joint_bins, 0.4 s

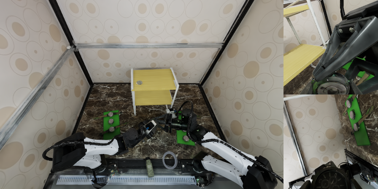R joints 34 56 30 7 -39 86, 204 -44 228, 26 93 -25, -22 -20 -95, 48. L joints -67 74 23 50 -18 17, 200 -30 226, 66 -76 -2, -73 -62 -28, 43. Camera -119 53 876, 64 0 -77, 0 -100 1

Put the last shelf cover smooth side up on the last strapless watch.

116 123 129 119 117 123 149 125 116 120 122 124 128 104
